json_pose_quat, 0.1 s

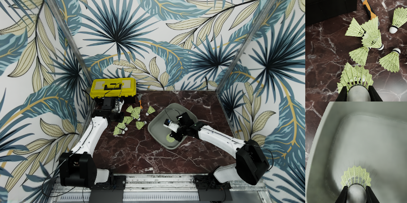R 266 -80 96, 23 45 -86, 87 -49 -2, 24. L 358 261 172, 51 -15 -85, -27 -96 1, 27. Camera -88 63 897, 62 -2 -79, -1 -100 2
{"right": {"position": [0.266, -0.080, 0.096], "rotation": [0.142, -0.835, -0.484, -0.221], "gripper": 0.024}, "left": {"position": [0.358, 0.261, 0.172], "rotation": [0.040, 0.953, -0.128, 0.273], "gripper": 0.027}}

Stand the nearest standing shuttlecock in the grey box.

{"right": {"position": [0.277, -0.072, 0.077], "rotation": [0.142, -0.830, -0.484, -0.239], "gripper": 0.014}, "left": {"position": [0.338, 0.230, 0.171], "rotation": [0.038, 0.954, -0.129, 0.269], "gripper": 0.016}}
